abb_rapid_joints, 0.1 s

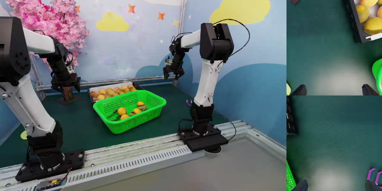R joints -3 88 76 -54 -2 -4, 359 -326 183, 42 0 -91, 0 -100 0, 74. L joints -4 76 66 -55 1 0, 306 277 181, 41 -5 -91, -9 -100 1, 75. Camera -402 90 432, 88 -26 -40, -28 -96 0
T_ROB_R: MoveAbsJ [-3.3,87.6,76.4,-53.9,-1.7,-4.3], vmax, fine, tool0;
T_ROB_R: g_MoveTo 74.2;
T_ROB_L: MoveAbsJ [-4.5,76.1,66.3,-55.4,0.9,0.2], vmax, fine, tool0;
T_ROB_L: g_MoveTo 75.2;

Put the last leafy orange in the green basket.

T_ROB_R: g_MoveTo 75.0;
T_ROB_L: MoveAbsJ [-4.7,76.3,66.7,-55.3,0.4,0.2], vmax, fine, tool0;
T_ROB_L: g_MoveTo 75.5;
